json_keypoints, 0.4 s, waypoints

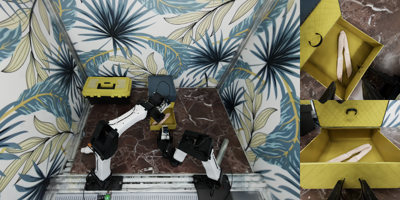R 309 -48 40, 98 3 -21, 4 -100 1, 31. L 356 -22 147, 31 -39 -87, -78 -62 -1, 41. Camera -105 59 902, 62 -2 -78, -1 -100 1
{"right": {"points": [192.2, -52.3, 65.0, 308.5, -22.9, 39.5, 310.4, -73.7, 39.9]}, "left": {"points": [318.2, 24.3, 251.6, 331.6, -41.0, 147.3, 379.8, -2.9, 147.6]}}

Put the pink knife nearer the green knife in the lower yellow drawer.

{"right": {"points": [290.4, -47.6, 66.4, 406.5, -20.5, 40.6, 408.6, -64.1, 40.9]}, "left": {"points": [219.0, 140.0, 281.7, 258.0, 55.1, 192.2, 312.1, 135.1, 191.9]}}
